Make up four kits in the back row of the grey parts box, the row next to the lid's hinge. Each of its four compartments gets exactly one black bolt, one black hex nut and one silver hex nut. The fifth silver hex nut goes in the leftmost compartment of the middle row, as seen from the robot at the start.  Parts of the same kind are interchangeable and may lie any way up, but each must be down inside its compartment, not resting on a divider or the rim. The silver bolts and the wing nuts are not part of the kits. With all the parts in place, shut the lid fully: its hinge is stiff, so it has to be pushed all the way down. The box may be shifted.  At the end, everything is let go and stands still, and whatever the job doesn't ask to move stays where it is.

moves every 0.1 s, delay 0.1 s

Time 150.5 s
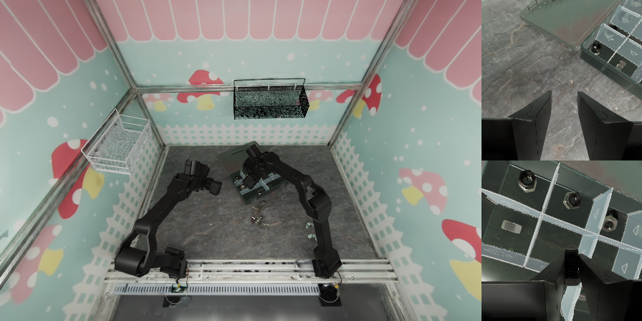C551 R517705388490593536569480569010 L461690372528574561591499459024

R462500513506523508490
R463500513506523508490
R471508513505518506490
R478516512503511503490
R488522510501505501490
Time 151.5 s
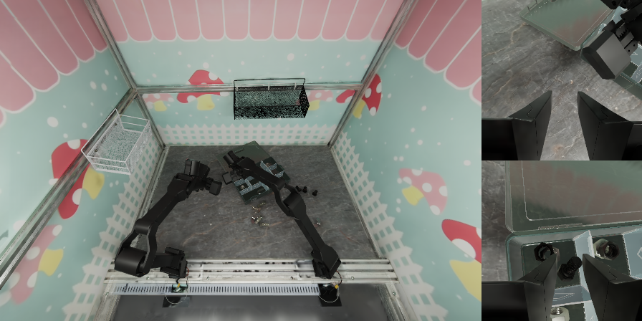C551 R497715397497587549592483536018 L461690372528574561591499459024

hold
hold
hold
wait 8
R505487495
R510476490
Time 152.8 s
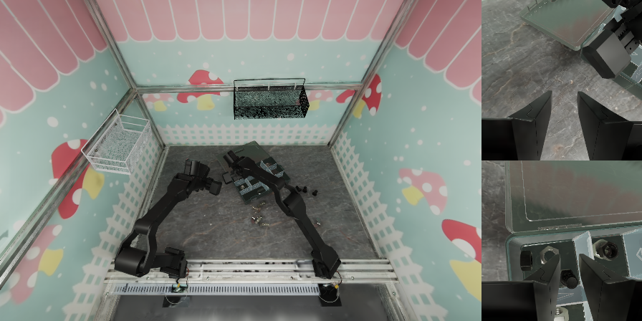C551 R498714397497587549592483536017 L461690372528574561591499459024

R530478488496500500500
R549488488492499499500
R561498490489500499500
R562501489489499499500
R562503489489499499500
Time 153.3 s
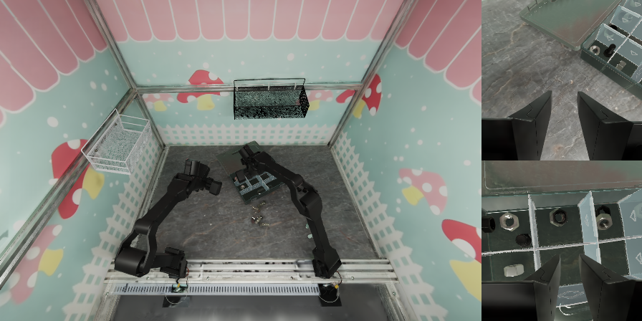C551 R518707392498592539592486537017 L461690372528574561591499459024

R563503489489499498500
R564502490489500498500
R563502490489500499500
R563503489489499499500
R563503489489499499500
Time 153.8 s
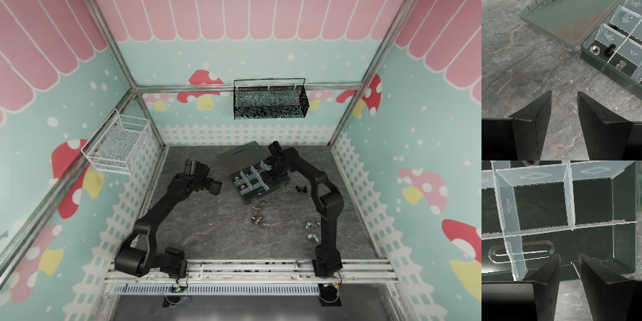C551 R550708386500598520591492540017 L461690372528574561591499459024

R561506490490499499500
R560509490490499499500
R547511492491500499500
R535510494493500499500
R516506497497500499500
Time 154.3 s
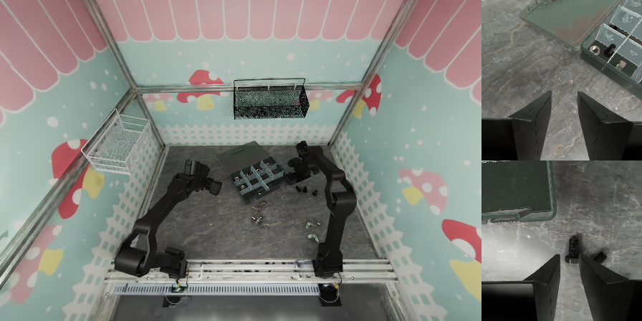C551 R578711382501600503591498542017 L461690372528574561591499459024

R505502499
hold
hold
hold
hold
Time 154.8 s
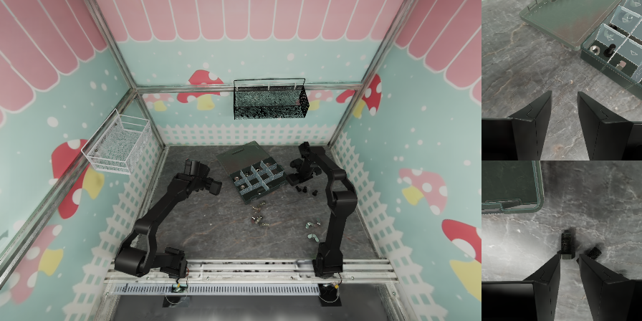C551 R580712381501600501591498542017 L461690372528574561591499459024

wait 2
R500511500500499500500
R500522501500497500500
R501526500
R500523501
R500519501
R500518500
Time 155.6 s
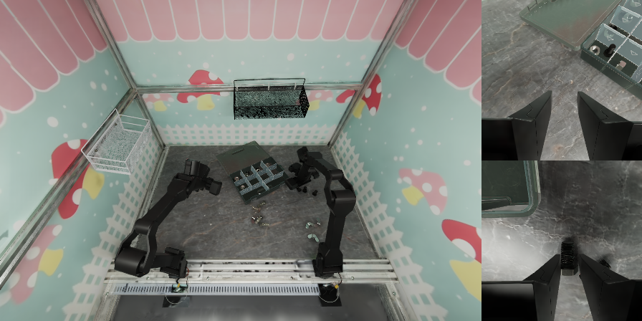C551 R580722381501600502590498544017 L461690372528574561591499459024

R500510500500500500482
R500503501500500500482
R500500501500500500489
R500500500500500500489
R500500500500500500489
R500496500
R501491500
